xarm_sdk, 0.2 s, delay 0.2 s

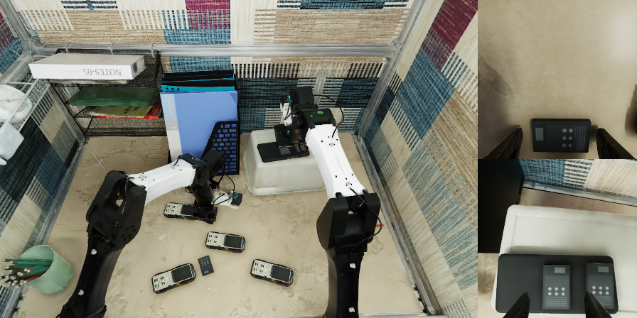R 544 -184 217, 55 15 -82, 26 -97 0, 51. L 379 43 18, -1 -19 -98, -100 3 0, 68. Camera -101 -67 879, 64 3 -77, 6 -100 1
right.set_servo_cartesian([543.8, -183.8, 216.9, -180.0, -34.8, 14.8])
right.set_gripper_position(491)
left.set_servo_cartesian([379.0, 43.3, 17.9, 179.7, -11.1, -91.5])
left.set_gripper_position(654)

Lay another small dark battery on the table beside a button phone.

right.set_servo_cartesian([544.0, -183.9, 197.9, -179.7, -34.8, 14.5])
right.set_gripper_position(499)
left.set_servo_cartesian([363.7, 61.4, 76.3, 179.5, -13.9, -88.8])
left.set_gripper_position(667)
